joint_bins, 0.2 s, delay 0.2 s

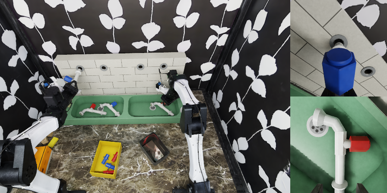R joints 8 138 131 -71 -8 -35, 509 -219 103, 18 17 -97, 67 -74 0, 44. L joints 1 87 55 27 4 -47, 485 302 296, 99 -5 -9, 3 -67 75, 21. Camera -143 -71 889, 67 -1 -74, -1 -100 0

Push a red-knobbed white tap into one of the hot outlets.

128 127 107 155 127 131 118 126 133 127 138 122 129 0
